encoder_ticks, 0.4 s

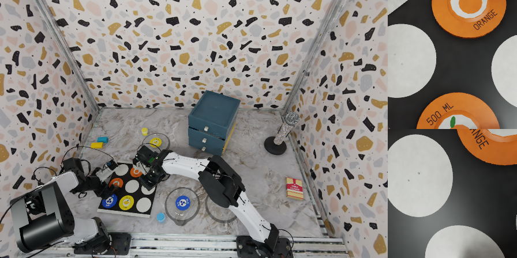R joints 60 133 104 -41 -16 11, 228 173 27, -6 43 -90, 77 -55 -32, 0. L joints 28 77 30 -30 32 70, 239 331 28, 43 -39 -81, -69 -72 -1, 86. Camera -139 -43 866, 64 1 -77, 2 -100 0
2726,3562,3235,1585,1862,2175,0,2371,2929,2393,1704,2414,2845,86

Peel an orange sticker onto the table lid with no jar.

2726,3580,3218,1597,1869,2175,0,2369,2954,2370,1738,2405,2838,86
